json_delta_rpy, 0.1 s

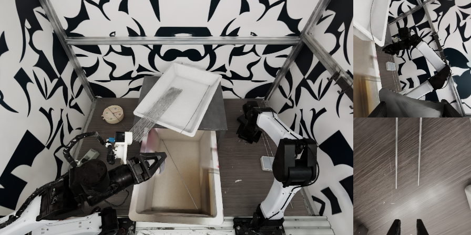R 375 -311 94, 11 -9 -99, -53 -85 2, 20. L 126 93 409, 57 -81 -17, -26 -37 89, 61. Camera -106 48 903, 61 -1 -79, 0 -100 1

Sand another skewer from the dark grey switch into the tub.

{"right": {"position": {"x": 2.7, "y": 0.1, "z": -2.0}, "rotation": {"roll": -0.1, "pitch": 0.0, "yaw": -0.2}, "grip": 0.23}, "left": {"grip": 0.63}}
